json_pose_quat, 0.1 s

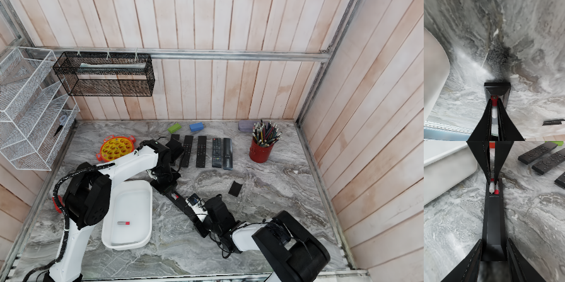R 265 -58 20, 50 58 -64, 76 -65 0, 40. L 348 48 30, -11 -12 -99, 76 -66 0, 9. Camera -86 -97 879, 64 -1 -77, 2 -100 3
{"right": {"position": [0.265, -0.058, 0.020], "rotation": [0.176, -0.822, -0.382, -0.383], "gripper": 0.040}, "left": {"position": [0.348, 0.048, 0.030], "rotation": [0.032, 0.907, 0.414, -0.073], "gripper": 0.009}}

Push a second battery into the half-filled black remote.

{"right": {"gripper": 0.028}, "left": {"position": [0.351, 0.051, 0.029], "rotation": [0.031, 0.906, 0.416, -0.071], "gripper": 0.000}}
